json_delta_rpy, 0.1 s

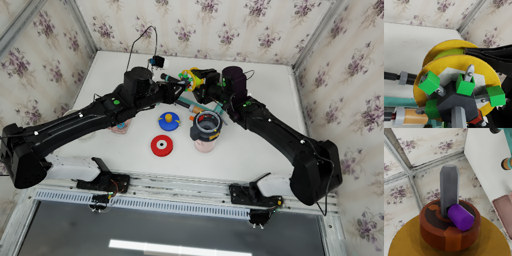R 331 -22 279, 62 74 -25, -39 1 -92, 60. L 293 26 279, 67 -67 -34, -46 -72 52, 25. Camera -188 -47 839, 50 3 -87, 9 -100 2

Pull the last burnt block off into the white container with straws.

{"right": {"grip": 0.63}, "left": {"grip": 0.31}}
